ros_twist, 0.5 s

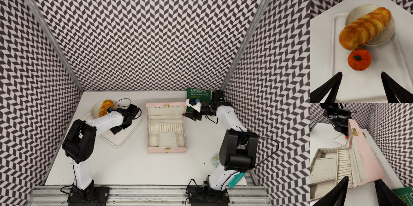R 396 -211 208, 32 84 -44, 94 -24 23, 55. L 383 209 77, 39 50 -77, 77 -64 -2, 87. Camera -104 -41 894, 63 1 -78, 0 -100 -1

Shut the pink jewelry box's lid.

right_twist: {linear: {x: -0.135, y: -0.017, z: -0.043}, angular: {x: -0.29, y: -0.59, z: 0.05}}
right_gripper: {position: 0.054}
left_twist: {linear: {x: 0.000, y: 0.000, z: 0.000}, angular: {x: 0.00, y: 0.00, z: 0.00}}
left_gripper: {position: 0.087}
